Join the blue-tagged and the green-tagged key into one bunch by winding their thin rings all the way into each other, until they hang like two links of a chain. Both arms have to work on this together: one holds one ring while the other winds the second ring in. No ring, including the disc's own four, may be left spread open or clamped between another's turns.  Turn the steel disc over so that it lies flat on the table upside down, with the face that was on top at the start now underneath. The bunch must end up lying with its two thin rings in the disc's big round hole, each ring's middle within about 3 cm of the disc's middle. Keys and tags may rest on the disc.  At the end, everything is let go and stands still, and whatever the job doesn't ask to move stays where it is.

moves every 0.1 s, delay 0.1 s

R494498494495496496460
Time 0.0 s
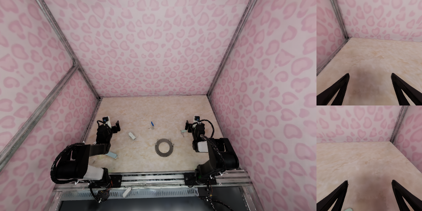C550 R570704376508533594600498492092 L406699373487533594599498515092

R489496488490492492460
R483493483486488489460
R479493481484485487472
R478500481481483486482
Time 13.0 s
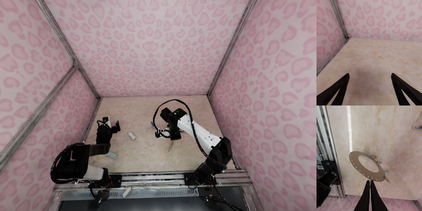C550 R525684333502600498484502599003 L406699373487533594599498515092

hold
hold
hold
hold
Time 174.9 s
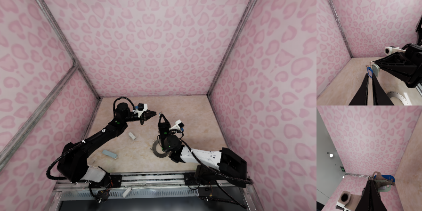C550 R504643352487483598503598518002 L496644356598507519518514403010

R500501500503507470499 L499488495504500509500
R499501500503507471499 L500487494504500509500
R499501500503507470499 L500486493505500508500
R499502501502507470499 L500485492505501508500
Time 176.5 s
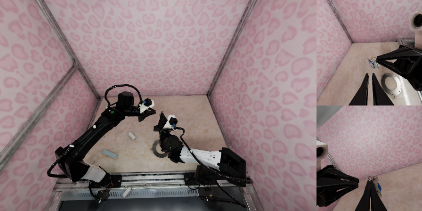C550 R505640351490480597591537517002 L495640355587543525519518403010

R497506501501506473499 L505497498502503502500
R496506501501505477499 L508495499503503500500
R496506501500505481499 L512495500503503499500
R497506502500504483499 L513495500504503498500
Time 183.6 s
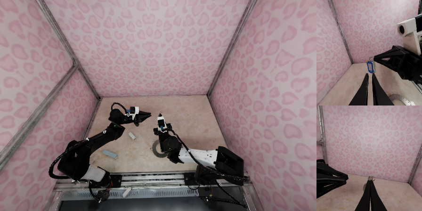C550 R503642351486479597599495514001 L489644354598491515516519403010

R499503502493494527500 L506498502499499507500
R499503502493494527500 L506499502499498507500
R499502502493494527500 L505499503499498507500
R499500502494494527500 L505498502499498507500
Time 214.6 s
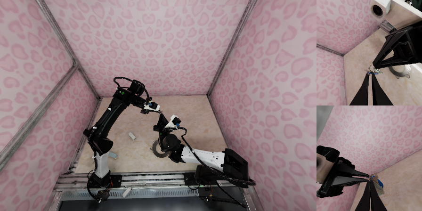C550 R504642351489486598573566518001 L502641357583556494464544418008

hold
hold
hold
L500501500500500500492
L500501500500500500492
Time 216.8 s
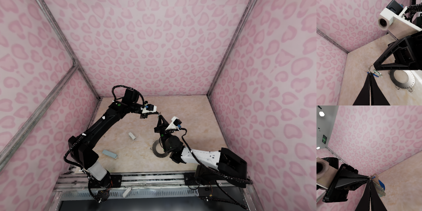C550 R502645352478479595560574530001 L499645356592538507490539408002

R509493500499496527500 L506490498486491479499
R509494501497497528499 L506490499486491480499
R510494501494499528500 L506490499486490480499
R510495501491501528500 L506490500486490480499
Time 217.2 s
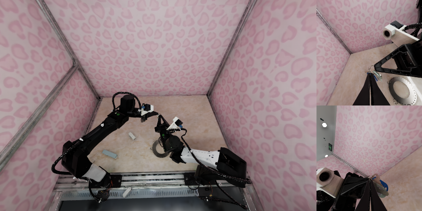C550 R501645352477479595543585529001 L499646356596523515508528404002

R510495501492500528500 L506489500491493482499
R509495501494500527500 L507486500496498484499
R509496501495499526500 L507487499499501487499
R507498501496499525500 L507489499501502488499
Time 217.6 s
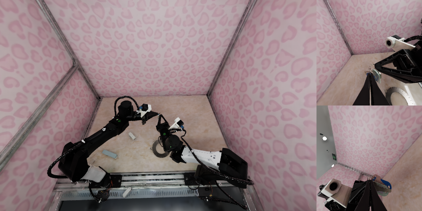C550 R503645352480481596521595523001 L499646356597511520518518403002

R506499501496498524500 L506492499502503489499
R505500500496498524500 L506494500502503489499
R505501500496498525500 L507494500503504489499
R504501500496497525500 L506494500503504488499
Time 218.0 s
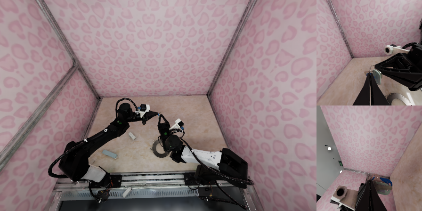C550 R503644352481481596500598519001 L499645356598503520519517403002

R504501501497499518500 L506494500503504491499
R504502501498500512500 L505494500502503493499
R503502500499500507500 L505494500502503496499
R502503500499501504500 L504495500502502497499
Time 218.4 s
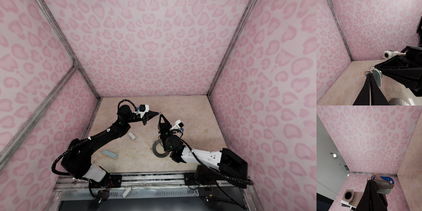C550 R503643352482480596485597517001 L500645356598497518518516403002

R502504500 L504497500502502497499
R502504501 L504497500502502497499
R502505501 L504497500502501498499
R501505501 L503498500
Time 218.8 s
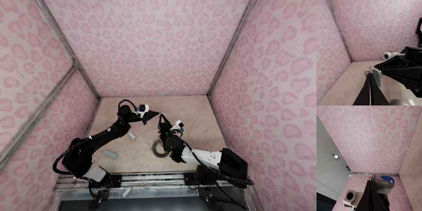C550 R504643352483480596483597517001 L500644356598496517517517403002

R501505501 L502497500
R501504501 L502498500
R500504500 L502498500
R500504500 L501498500
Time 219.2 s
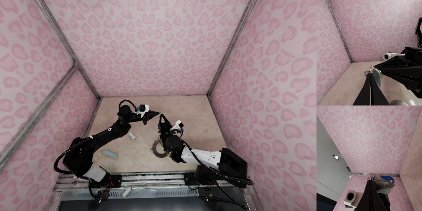C550 R504643352483480597482597517001 L500644356598495517517517403002

R500504500 L501498500
R500504500 L500497500
R499504500 L500498500
R500504500 L500498500
R500504500 L500498500
R499504500 L500498500
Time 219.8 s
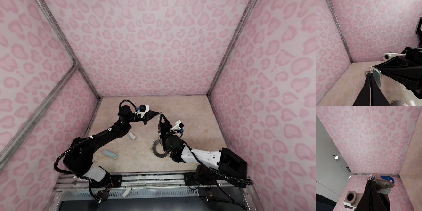C550 R504643352484480597482597517001 L501645356598495517518517403002

R499503500 L500498500
R499503501 L500497500
R499503501 L500497500
R499503500 L500498500
R499503500 L500498500
R499503500 L500497500
R499502500 L500497500
R499502501 L500497500
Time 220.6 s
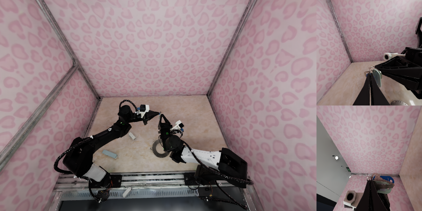C550 R504643352484480597482597517001 L501645356598496517517517403002

L499497500
R499501500499498504500 L500497500501501497499
R498502500498497510500 L500497500502501495499
R497503500497496515500 L500497500502502493499
R497503500497495518500 L499498499503501492499
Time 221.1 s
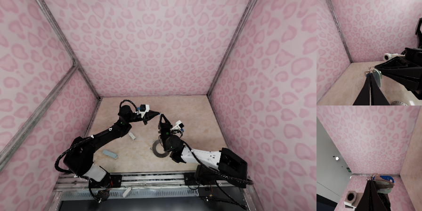C550 R505644353485480597478596516001 L501645356599494516516516403002

R495503500497494520500 L498497499503501492499
R494503499497493521500 L497496498503500491499
R493503499497493522500 L497496498503501491499
R492504499497492522500 L497496498503501490499
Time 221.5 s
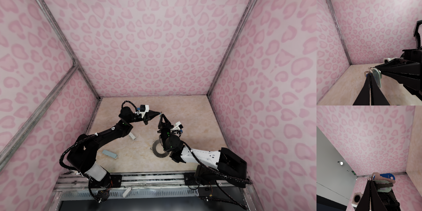C550 R505644353486480597462591513001 L502645357598488514516516403002

R491504499497493518500 L497496498504501489499
R490504498498493515500 L496496497504501487499
R489503498498493512500 L496495497504501486499
R488503497499493511499 L496494496504501485499
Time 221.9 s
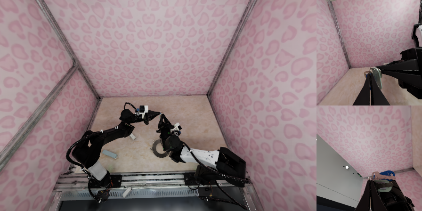C550 R506644353488480597449585511001 L502646357597480511515516402002

R488502497499493508499 L495493495504500488499
R488501497500493506499 L495493495503499492499
R488501497500493504500 L495492495502499494499
R488501497500494502500 L496493495502498495499
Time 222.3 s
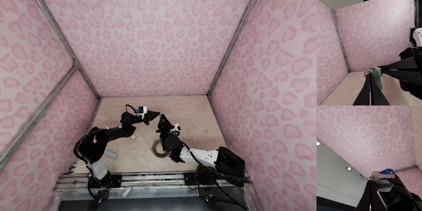C550 R506644353488480597444582510001 L502646357596473509514517402002

R489503497499494501499 L496494496502498496499
R489503498499495500499 L497495496501498496499
R491504499499495499499 L498496497501498497499
R492503499499496498500 L499496498
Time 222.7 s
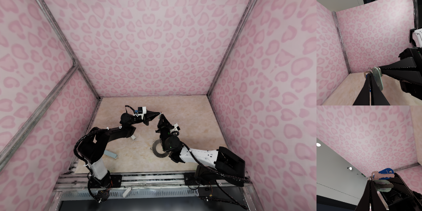C550 R505644353487479597441580509001 L501645357595471510516517403002

R493503499499497497500 L500496498
R494503499500497497500 L500496498
R494503499500498497500 L500496499
R494502499500498497500 L501496499
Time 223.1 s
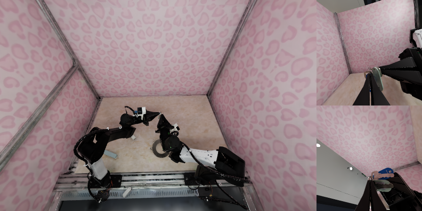C550 R505644353486479597440579508001 L501645357595471511517517403002

R494502499500498497499 L501496499
R494503499500498496500 L501496499
R494503499500498496500 L501497499
R494503499500498496500 L500497499
R494503500499498496500 L500497499
R494503500499498496500 L500497499
R494503499499498496500 L500497499
R494504499499498496500 L500498499
R494504500499498496500
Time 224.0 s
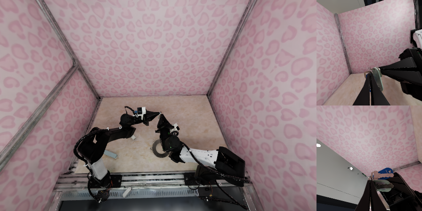C550 R505643353486479597439579509001 L501645357595470511517517403002

R494504500499498496500
R494504500499498495500
R494504499499498495500
R494505500499498495499
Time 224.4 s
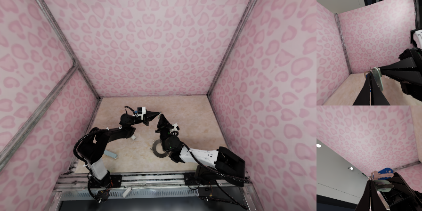C550 R505643353486479597439579509001 L501645357595470511517517403002

R494505500499498495500
R494506500499498495500
R494507500499498495499
R494507500499498495499
R494508500499498495499
R494508500499498495500
R494508500499498495500
R494508500499498495499
R494508500499498495499
R494507500499498495500
R495507500500498495500
R494507500500498495500
R495507500499498495500
R495506500500498495500
R495506500500498495499
R494508500499498495500
R495506500500498495499
R495506500500498495500
R495507500499498495500 L500500499500501500506
R495506500500498495500 L500500500
R495507500500498495500
R494508500499498495500
R495506500500498495499
R495506500500498495500
R495507500499498495500
R495506500500498495500
R495507500499498495500
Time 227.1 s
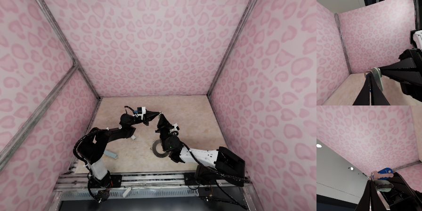C550 R505643353486479597438578509001 L501644356595470511517517403002

R495508500499498495500
R495507500499498495500
R494509500499498494500
R494509500499498494500
R494509500499498494500
R494509500499498494500
R494509500499498494500
R494509500499498494500
R495509500499498494500
R495509500499499494500
R495509500499499494500
R495509500499499494500
R495508500499499494500
R496508500499499494500 L501502501
R496508500499499494500 L501502501
R496508500499499494500 L501502501
R495509500499499494500 L501502501
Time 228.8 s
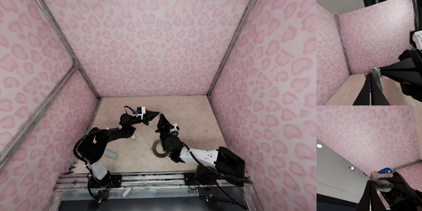C550 R504643352486478596437577509001 L501644356595469511517518403002

R495509500499499494500 L501503501
R496509501499499494500 L501505501
R497508500499499494500 L501505502
R497507500499499494500 L501505501
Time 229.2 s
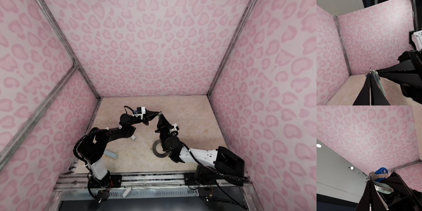C550 R504643352485478596438578508001 L501643356594469510516519403002

R497508500499499494500 L501505501
R496509501499499494500 L501505501
R496509501499499494500 L501505501
R496509500499499494500 L501505501
R498505501499499494500 L501505501
R498503501499499494500 L501505501
R498502502499499494500 L501504501
R499499502499499494500 L501504501
R499499502499499495500 L501504501
R498499502499499495500 L501504501
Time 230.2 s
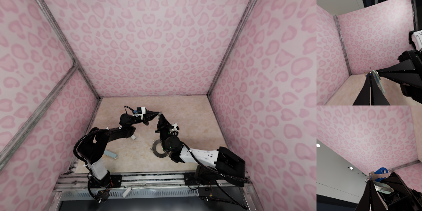C550 R504643352485479597439579507001 L501643356595469510516518403002

R498499502500500496500 L500503501
R498498502500500497500 L500503501
R498498502500500497500 L500503501
R498498502500500497500 L500503500
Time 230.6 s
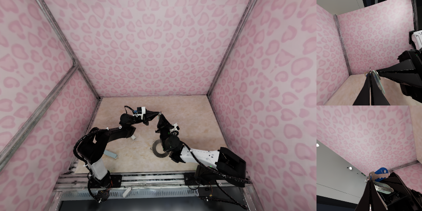C550 R504643353485480597440580507001 L501644356595469510516518403002

R498498502500500497500 L500502500
R498498501500500497500 L500503500
R498497501
R498497501
R498497501
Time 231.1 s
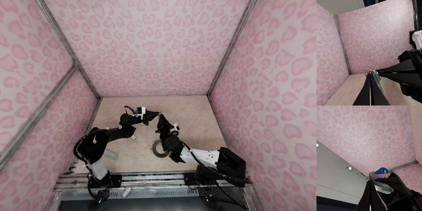C550 R504644353484480597441580507001 L501644356595470511516517403002

R499496501
R499496501
R498496502
R498495503
R498495504
R498495504
R498495503
R498495503
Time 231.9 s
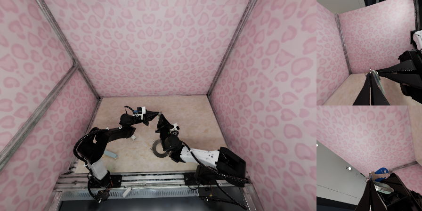C550 R504644353485481597441580507001 L501644357595470512517517403002

R498495503
R498494502
R498494502
R498495502
R498494502
R498494502
R498494502
R498494502
R498494502
R498494502
R498494502
R498493502
R498492502
R499491502
R499490502
R499490502
R499490502
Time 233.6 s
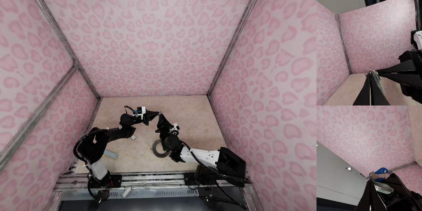C550 R504644353485482597442581506001 L501644357594470512518516403002

R499490501
R499490501 L500499498
R499490501 L500499498
R499490501 L501499498
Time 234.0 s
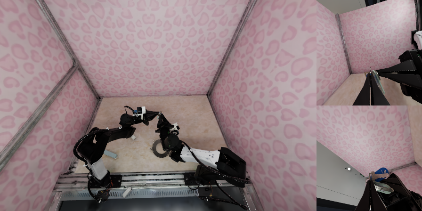C550 R504644354485482597442581506001 L501644357594469512518516403002

R499490501 L501499498
R499490501 L501499498
R499490501 L501499498
R499490501 L500499498
R499490501 L501499498
R499490501 L501499498
R499490501 L501499498
R499490501 L501499498
R499490501 L501499498
R499490501 L501499498
R499490501 L501499498
R499490501 L501499498
R499490501 L500499498
R499490501 L501500498
R499490501 L501499498
R499490501 L501499498
R499490501 L500499498
R499490501 L501499498
R499490501 L500499498
R499490501 L500499498
R499490501 L501499498
R499490501 L501499498
R499490501503500492500 L500499498
R500490501504502485500 L500499498
R500489500505503478500 L501500498
R500489500506504475500 L501499498
R500489500506504473500 L500499498
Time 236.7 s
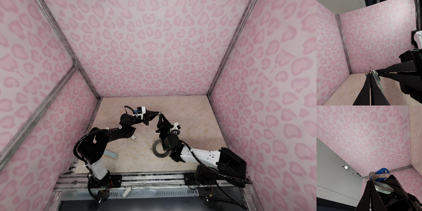C550 R504644353485482597454589509001 L501644357594469512518516403002

R501489500506505472500
R501489500506505472500
R501489500506505471500
R501489499506505471500
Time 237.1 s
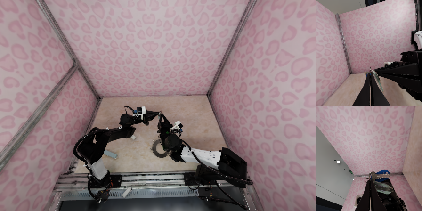C550 R504644353484482597478597514001 L501644357594469512518516403002

R501490499506505471500
R501489499507505471500
R501489499507506471500
R502489499507506471500
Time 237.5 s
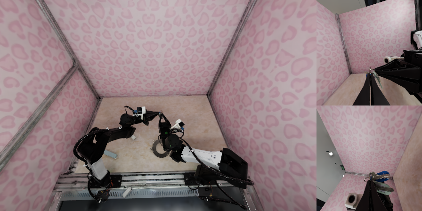C550 R504644353484482597503598518001 L501644357595470512518516403002

R502489499507506471500
R502490499505505477500
R502491499504503484500
R502491500503502490500
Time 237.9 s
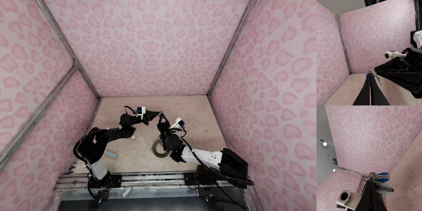C550 R504644353484482597523595521001 L501644357594469512517517403002

R502492500503502493500
R502492500503501495500
R502492500502501496500
R502492500502501496500
